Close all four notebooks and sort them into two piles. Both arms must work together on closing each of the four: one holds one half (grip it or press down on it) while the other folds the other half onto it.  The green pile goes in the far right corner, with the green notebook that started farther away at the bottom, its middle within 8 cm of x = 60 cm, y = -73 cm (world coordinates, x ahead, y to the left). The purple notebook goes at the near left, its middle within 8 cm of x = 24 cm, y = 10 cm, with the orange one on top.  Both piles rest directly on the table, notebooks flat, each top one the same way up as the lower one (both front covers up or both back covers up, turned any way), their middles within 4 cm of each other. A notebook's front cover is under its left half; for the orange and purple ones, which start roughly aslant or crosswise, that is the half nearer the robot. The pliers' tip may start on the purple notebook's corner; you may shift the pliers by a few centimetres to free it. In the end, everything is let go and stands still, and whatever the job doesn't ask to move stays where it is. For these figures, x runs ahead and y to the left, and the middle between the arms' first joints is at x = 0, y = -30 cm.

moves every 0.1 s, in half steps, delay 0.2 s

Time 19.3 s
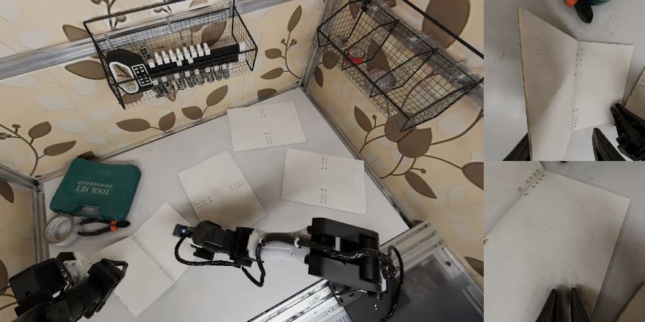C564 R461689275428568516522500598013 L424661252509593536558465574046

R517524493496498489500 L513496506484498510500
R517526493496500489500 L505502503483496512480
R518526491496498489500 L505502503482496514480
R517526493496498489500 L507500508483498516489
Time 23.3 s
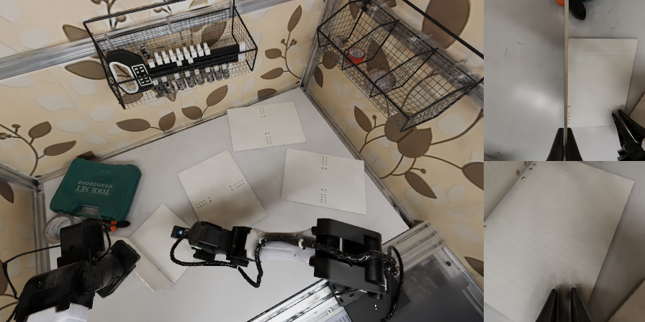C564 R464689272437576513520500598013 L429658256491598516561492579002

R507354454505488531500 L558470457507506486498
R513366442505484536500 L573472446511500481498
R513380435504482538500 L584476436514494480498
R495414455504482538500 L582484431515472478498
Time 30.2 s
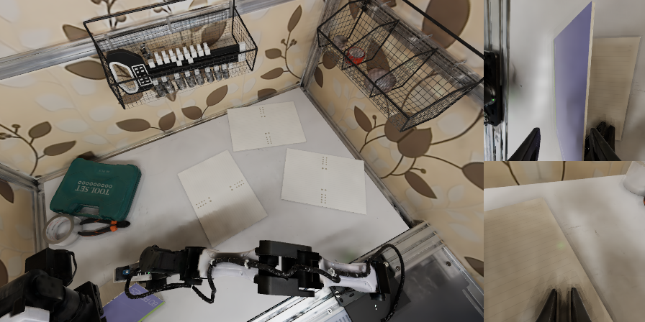C564 R421689248416552483479499598013 L417661226499596472442523578053

R579456589499508484500 L483552516497498496515
R590442621501512485500 L478570523495498496508
R590426639503514490500 L477584524495496496500
R587410642504514495500 L481588522495496496500
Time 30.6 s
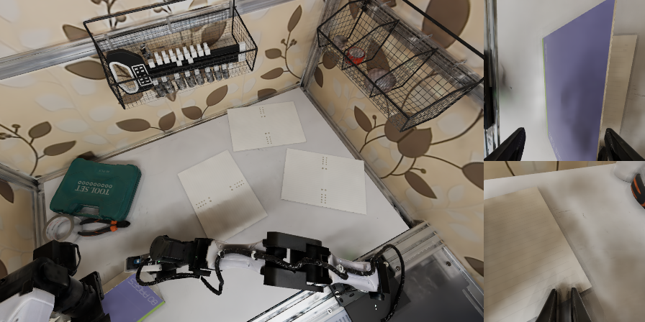C564 R432690259420558484483503598013 L414668230500596470442524578080

R582400638504514502500 L483586516
R575394634505510504500 L486562511
R573398633504510506500 L489542510
R572408635505508504500 L489522510495498497500
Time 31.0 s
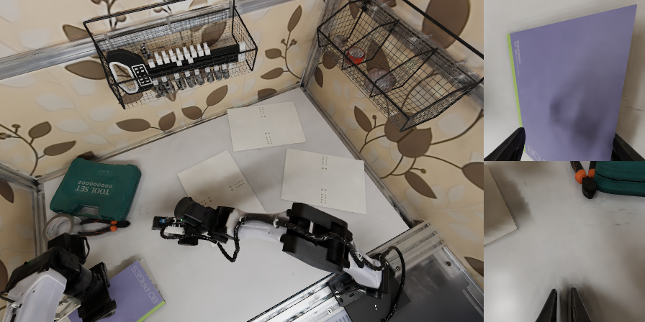C564 R446687281423563493494504600013 L410679235501595470442525578080

R577418635505508503500 L485508513495498497500
R570426621506506501500 L483484516500498500500
R560422609505506503500 L486468511503498504500
R539412585508502506500 L494448499506498505500
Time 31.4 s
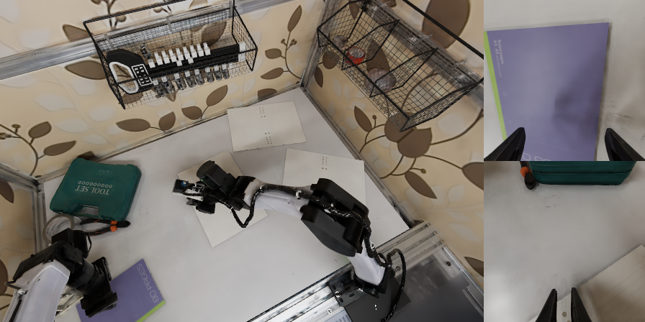C564 R459683306424565500504505600013 L407683239500596471442523578080

R524408569509500509500 L501432489510498507500
R506416534508496511500 L503438484508498506500
R497424512506494510500 L503454484
R489428499506492510500 L504480482
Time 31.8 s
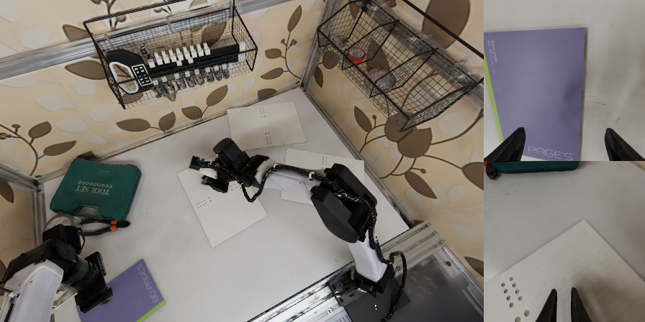C564 R469681321427568505511505599013 L405677242496597477441516579080

R487428500508494511500 L504494482493498497500
R485426504510494511500 L504494482493498497500
R485426504510496511500 L504494482493498497500
R487430505508496511500 L502496486495498497500
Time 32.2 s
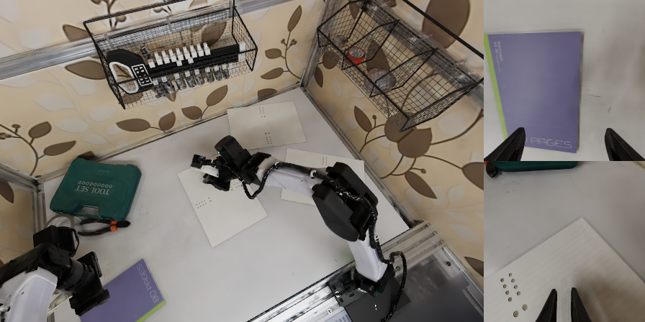C564 R469681322427568503510506599013 L405673241494598480441513580080

R490442502506498510500 L503498490
R494464499504498506500 L502498496
R499494497
R501512498
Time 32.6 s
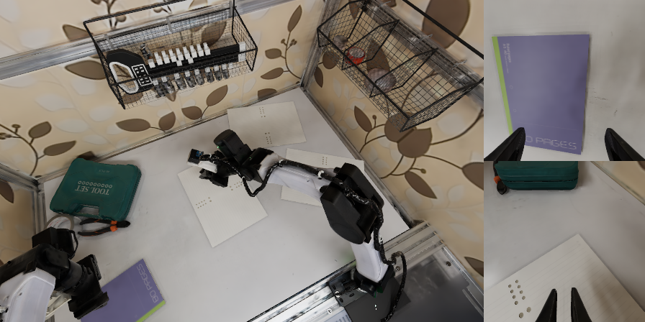C564 R468672323423564505508502600013 L406673240496597478440515579080

R501516498
R501514498
R501514498
R500514500
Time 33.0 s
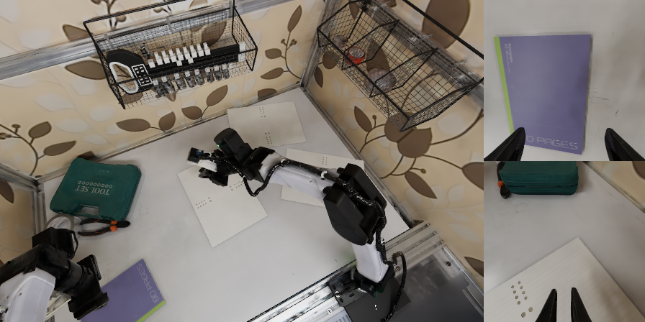C564 R468670322423564505508502600013 L406673239496597477440516579080

R501514498
R501514498
R501512498
R500512500
R501512498
R501512498
R500510500
R500508500
R500506500
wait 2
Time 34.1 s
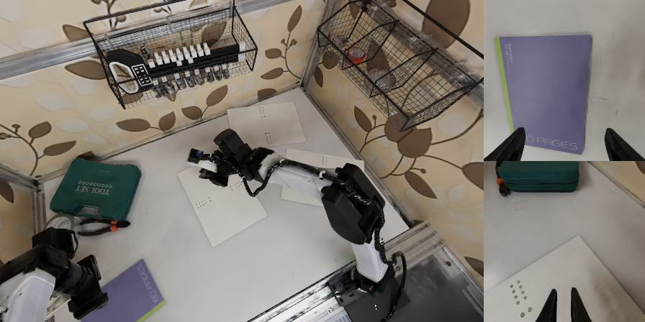C564 R468672322423564504508502600013 L406673239496597477440516579080

hold
R503502504 L512500508502518501500
R505504509500502500500 L526498515501538503500
R510510520501504498500 L553498528501566503500
R517516530 L576498537502588501500
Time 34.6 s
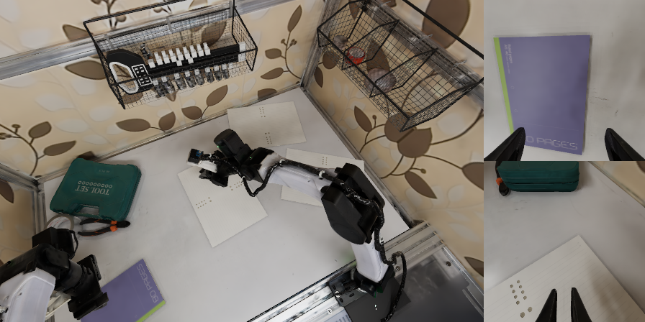C564 R468672322424564504508502600013 L406673240495597478442516580080

R522518542501506498500 L590498544502600501500
R525516550503506499500 L595498548502604501500
R528508558503508499500 L596500549502606501500
R526500557504506502500 L597502551502606501500
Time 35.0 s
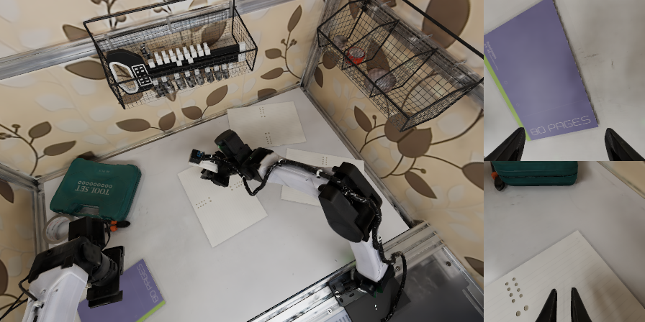C564 R470676325425566505509503600013 L421672248484598484488514598080

R522496555504504502500 L595504551502606501500
R524496552504504502500 L596504553502606501500
R523504549502504501500 L596504555502608501500
R525512545 L597504556503608499500
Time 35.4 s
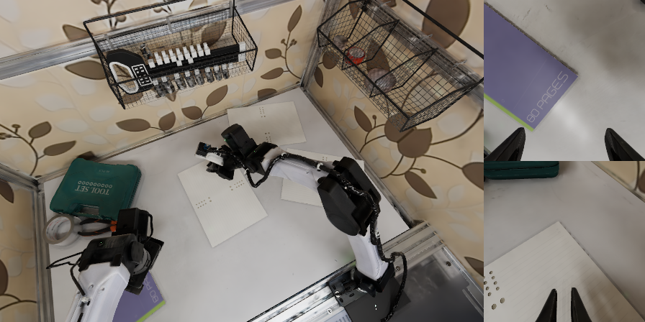C564 R473677332425566508513502599013 L437671256480598494535513593080

R522522542501504498500 L597504560504608500505
R521526539 L602504565505608498505
R517526533501504498500 L606506571504610497500
R514522531 L609514573502610496500
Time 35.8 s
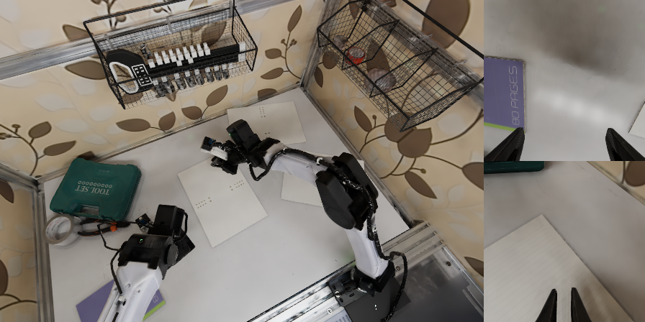C564 R476681338426567510515502599013 L453671262480598506578513562083

R510516529504504502500 L612522572501612494500
R507510528505504503500 L615528569501612494500
R505502527505504503500 L615534569502614492500
R504498524505504503500 L618538568502614492500
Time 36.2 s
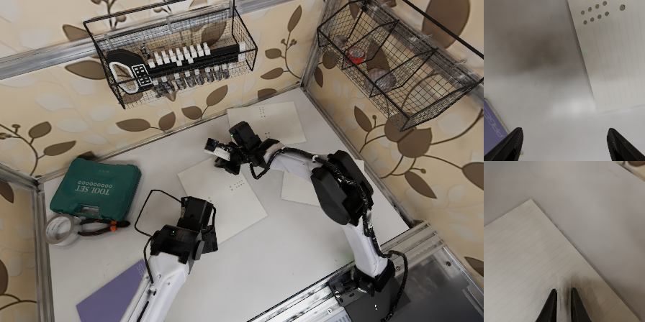C564 R478686340428569510517504599013 L469672272486598515598512513084

R505506522505504503500 L614546564502616492500
R505514522505504503500 L609548559501616489500
R505524522505504503500 L594548550501612489500
R508532520504504502500 L581546544501606489500
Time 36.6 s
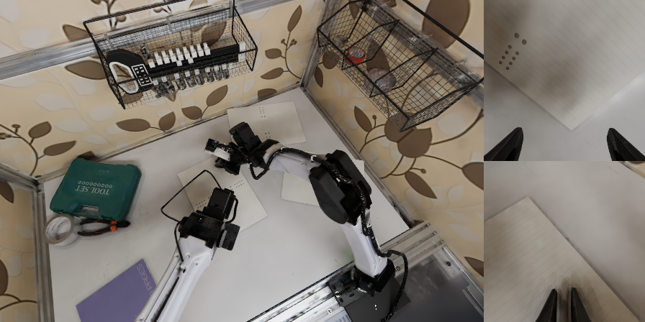C564 R478688340428568510517503599013 L484677280496598518591511460084

R509536518 L565538531501588489500
R514546513 L556532523501574489500
R515546510499504497500 L540522513501550489500
R520546505496506494500 L531516509503532490500
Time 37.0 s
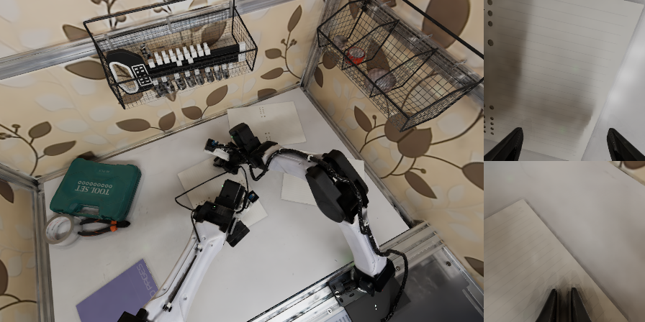C564 R476689342425565512517500599013 L493683286507599515561508421084

R523546502495506491500 L524514505500518491500
R527546500494506490500 L523514507500512491500
R527546500494506490500 L522514506500508491500
R527546500492506489500 L522514504500506491500
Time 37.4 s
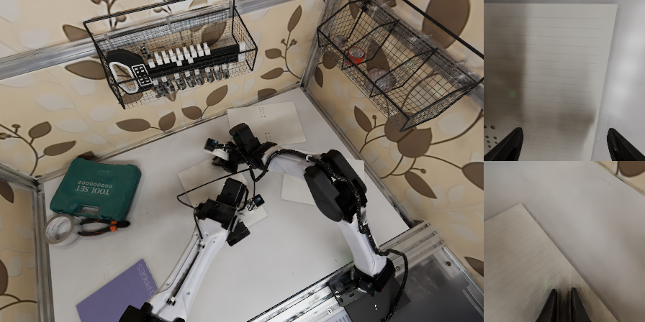C564 R475689343424563513516499599013 L494683286508599514553508415084

R527546500493506488500 L518514504500506491500
R526546497491506487500 L514510502501504494500
R526544497491506487500 L506506501
R526544497491506487500 L503504499
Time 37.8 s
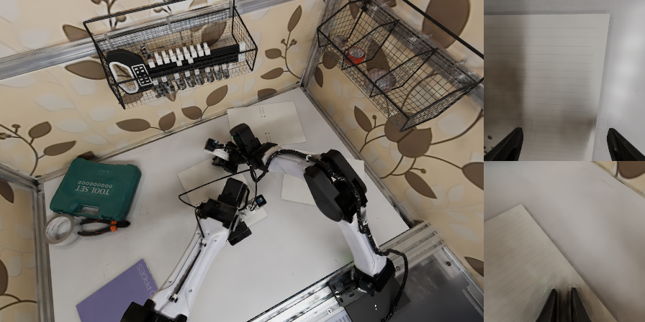C564 R475689343423562513516499599013 L497684287512598514550506414084

R526544497491506487500 L497504496
R526544497493506488500 L496504494
R526544497493506488500 L496504494
R526544497491506487500 L496504494
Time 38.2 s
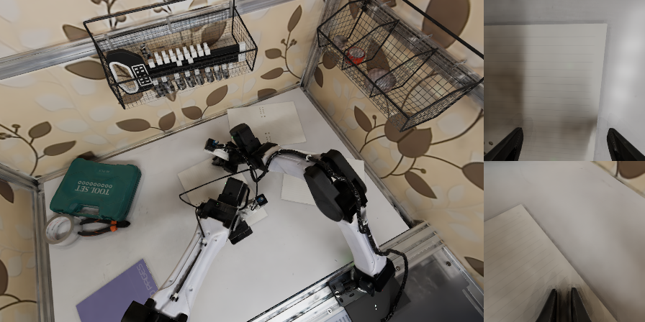C564 R475689343423562513516499599013 L498684288514598515550506414084

R526544497491506487500 L497504496
R526544497491506487500 L497502496
R526544497491506487500
R526544497491506487500
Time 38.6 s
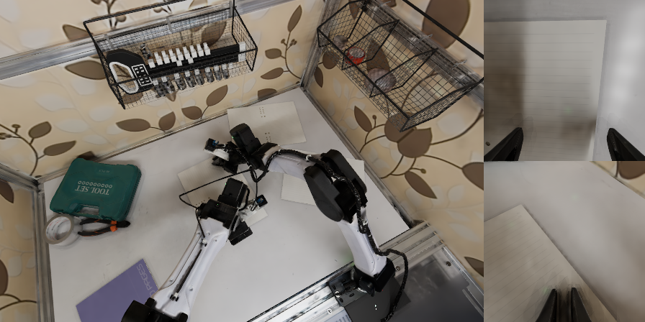C564 R475689343423562513516499599013 L497685287514598514550506414084

R526544497491506487500
R526544497491506487500
R526544497491506487500
R526544497491506487500 L505496503
R526544497491506487500 L511496501
R526544497491506487500 L513496502
R526544497491506487500 L507502503
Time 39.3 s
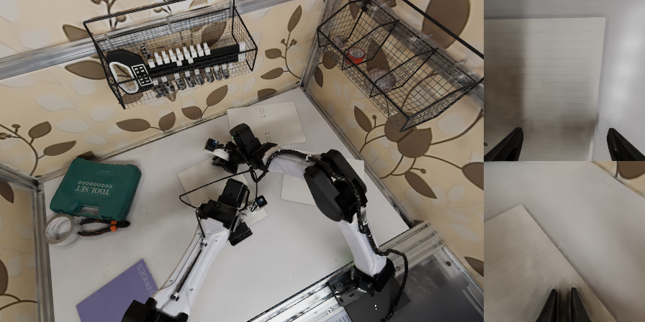C564 R475689343423562513516499599013 L498685287514598514550505413084

R526544497491506487500 L502506505
R526544497491506487500 L499510506
R526544497491506487500 L498514508
R526544497491506487500 L497518505
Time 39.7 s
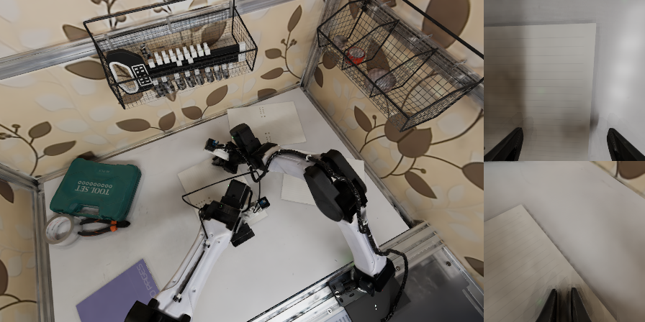C564 R475689343423562513516499599013 L499685286514598514548506413084

R526544497491506487500 L496522503
R526544497491506487500 L496524503
R526544497491506487500 L496524503
R526544497491506487500 L497522505
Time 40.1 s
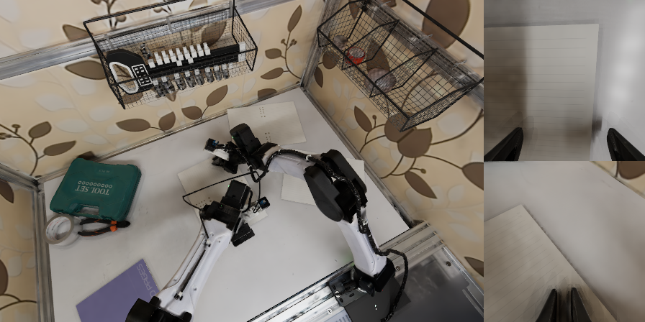C564 R475689343423562513516499599013 L499687287514598514548506413084

R526544497491506487500 L498522504
R526544497491506487500 L497522505
R526544497491506487500 L496522503
R526544497491506487500 L500500500500500500500
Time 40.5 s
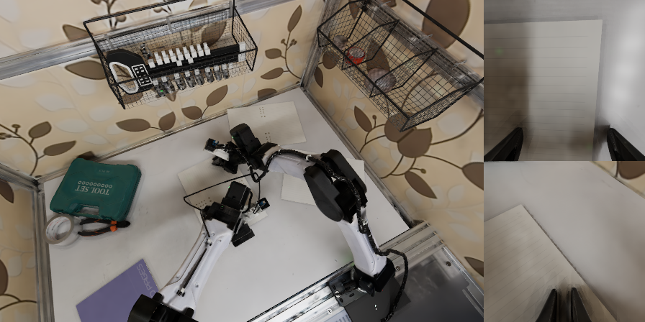C564 R475689343423562513516499599013 L499689287514598514548506413084

R526544497491506487500
R526544497491506487500 L500498500
R526544497491506487500 L498498499
R526544497491506487500 L498496499
R526544497491506487500 L498494499
R526544497491506487500 L498492499
R526544497491506487500 L496490500
R526544497491506487500 L496488500
R526544497491506487500 L496488498
R526544497491506487500 L490492511501496503500
R526544497491506487500 L481496520503494504500
R526544497491506487500 L477494529506494505500
R526544497491506487500 L477494538510496507500
R526544497491506487500 L474492545512496508500
R526544497491506487500 L472492549514496509500
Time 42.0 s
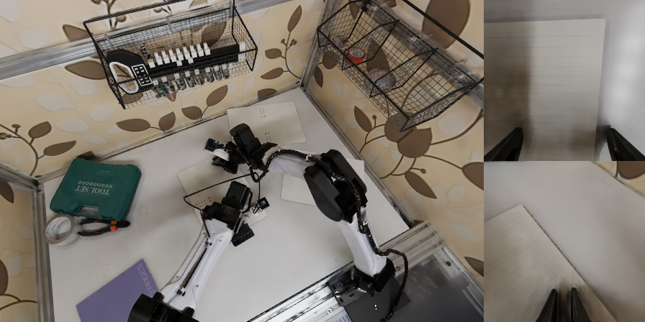C564 R475689343423562513516499599013 L499689287513598515549507413084

R526544497491506487500 L473492547514498507500
R526544497491506487500 L476492546513498506500
R526544497491506487500 L476488544513498506500
R524544496491504487500 L476486544513496506500
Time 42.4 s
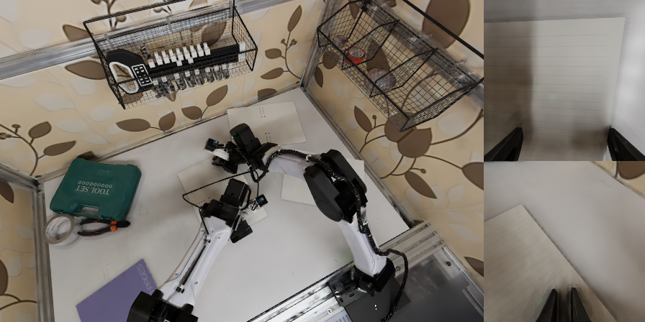C564 R475689343423562513516499599013 L497689290511598517549509413084

R522540495491504487500 L476474540515496505500
R523540493491504487500 L477464538517496506500
R523542493491504487500 L476446540522496510500
R523540493490504489500 L476428540527496513500
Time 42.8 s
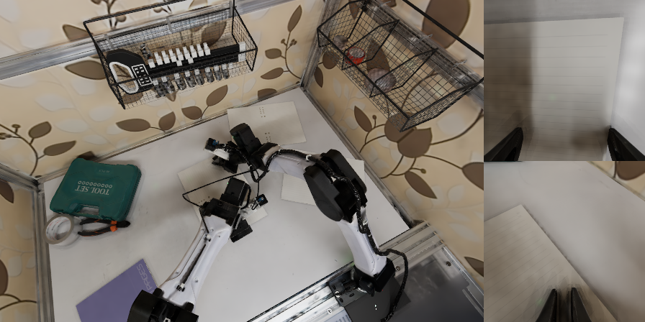C564 R475689344423562514516498599013 L497689290511598517548509413084

R523542493490504489500 L475404543532496516500
R523542493491504487500 L475382548537496516500
R524542492491504487500 L474364554540496515500
R522542491489504486500 L472354562540496513500
R523542489489504486500 L468362567542496514488
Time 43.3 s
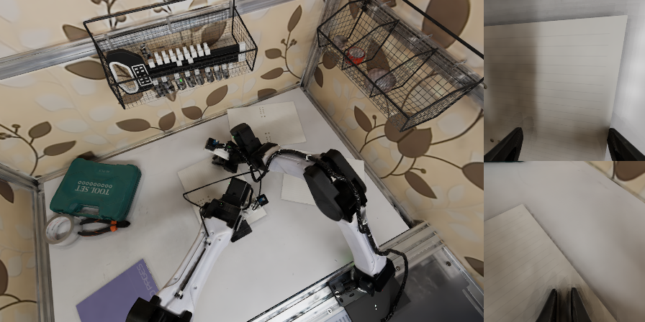C564 R475689344422561514517498599013 L496684290506598520547515413085

R523542489488504488500 L468372567542494514487
R522542486488502488500 L466388566540494515474
R521542484488502488500 L464400565536494513481
R521542484488502488500 L467416555525494508470
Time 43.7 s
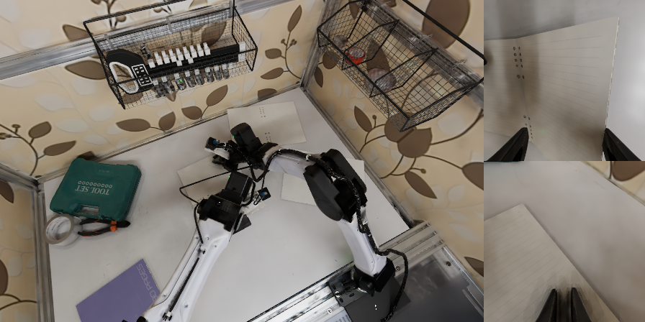C564 R475689345423561516518497598013 L495671294502596530545525414069

R521542484486502487500 L467432544514496502479
R521542484488502488500 L472446535505496498469
R521542484488502488500 L477468524495496496479
R521542484488502488500 L484492510489498495475
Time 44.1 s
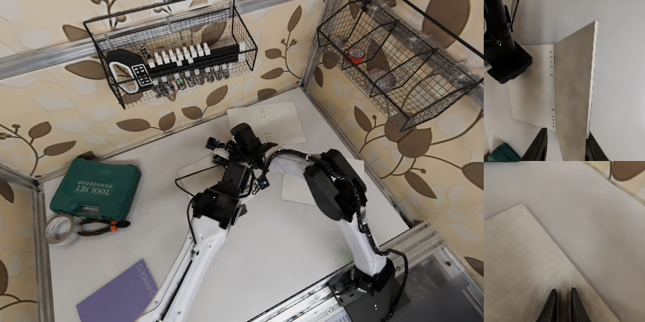C564 R475689345423561516518497598013 L492661302499592540546535418030

R521542484488502488500 L489506499485500495485
R521542484488502488500 L492506494488500497500
R521542484488502488500 L492504494489498495500
R521542484488502488500 L493506492491498496500
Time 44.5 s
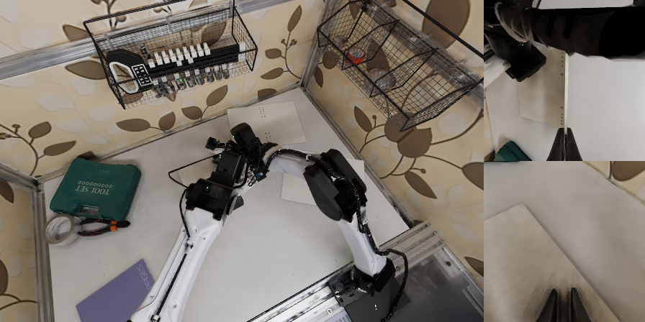C564 R475689345423561516518497598013 L491658305500592538546534418002

R521542484488502488500 L495506493491498496500
R521542484488502488500 L495506493493498497499
R521542484488502488500 L495506493493498497499
R521542484488502488500 L495506491493498497499
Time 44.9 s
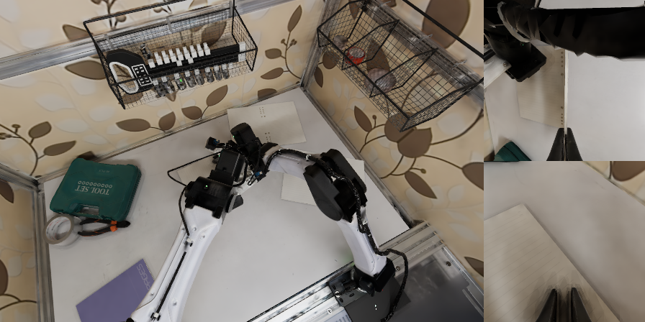C564 R475689345423561516518497598013 L491658305501593538546533418002

R521542484488502488500 L496504494495498497499
R521542484488502488500 L496506494495498497499
R521542484488502488500 L498506495
R521542484488502488500 L498506495
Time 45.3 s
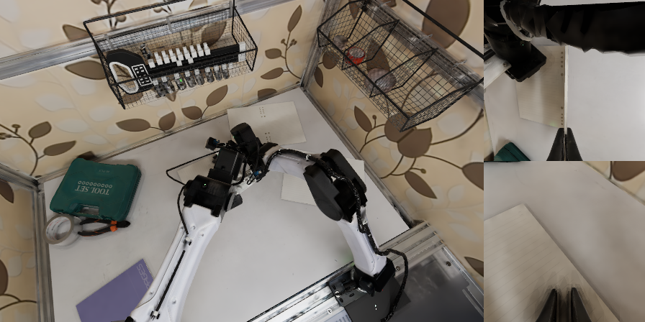C564 R475689345423561516517497598013 L490658305502593537546532417002

R523542484489502486500 L498506495
R521542484489502486500 L499506493
R521542484488502488500 L499506493
R523542484488502488500 L499506493
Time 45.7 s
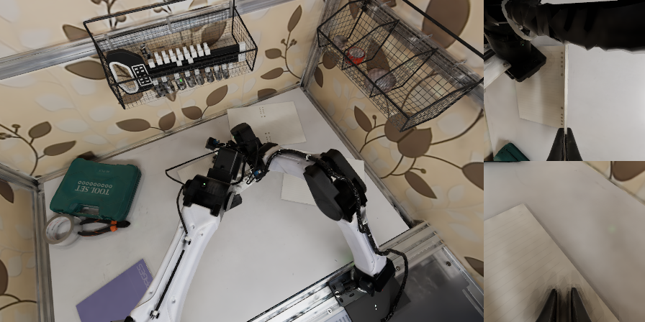C564 R475689345423561516517497598013 L490658305502593536546531417002

R521542484488502488500 L499506493
R521542484488502488500 L498506495
R521542484488502488500 L498506495
R521542484488502488500 L498506495
R511498492488502488500 L498504495
R498456499489502486500 L498506495
R498434495488502488500 L497492488
R494412486492500494500 L495478482
R487394472498496504500 L492460465
R480374464505494509500 L490444451
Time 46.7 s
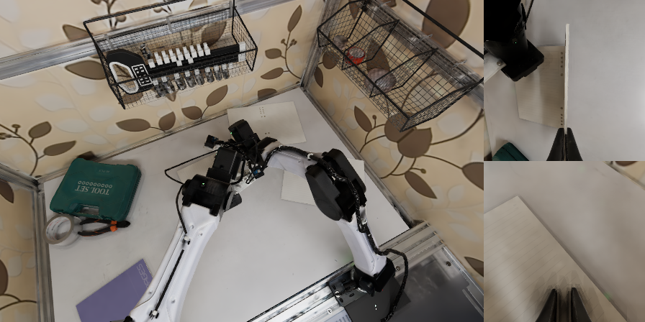C564 R477689345429569513520502598013 L490658305502593536547531417002

R472352442506492514500 L483428430
R461332424511488519500 L480414417508504506499
R453328400513486524500 L474418407514508507499
R447334385514484527500 L472424406520510505498
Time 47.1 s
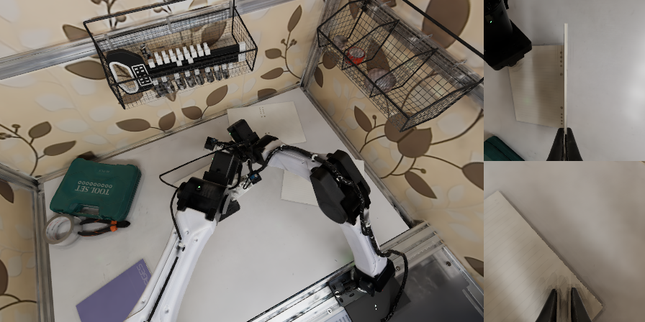C564 R479686339433574508519506598013 L488656295503596526551521417002

R447362366513482528500 L468432405522510500498
R444384359514482531500 L466438406523512498498
R433414354513482533500 L455444405522512495498
R418428358514482536500 L440448404520512494498
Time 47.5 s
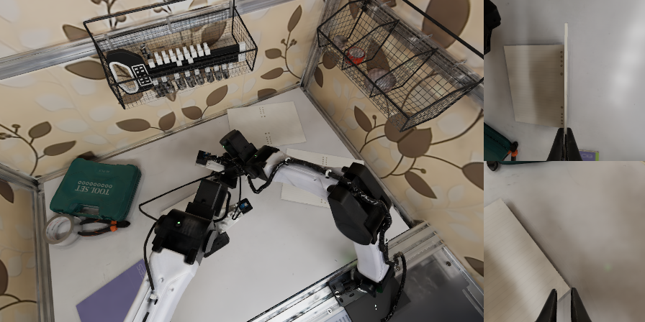C564 R476676318433574502511507599013 L482653272503598517553513416002

R391422372514484540500 L416454413518512495498
R372410383515484543500 L400460418517514497499
R351374408514486545500 L390466438516514499499
R343360424510488543500 L384470451514516502499
